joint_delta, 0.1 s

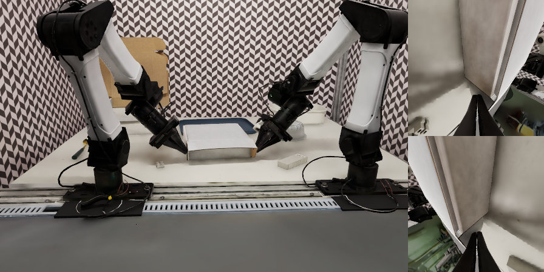R joints 26 86 40 -31 -42 24, 183 -88 43, -15 67 -73, 5 -73 -68, 0. L joints -18 71 28 -29 40 -30, 172 132 45, 1 -69 -72, 10 -72 69, 0. Camera -633 101 340, 95 -3 -30, -4 -100 0

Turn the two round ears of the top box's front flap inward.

R512502501521488509500 L487501500520509485500
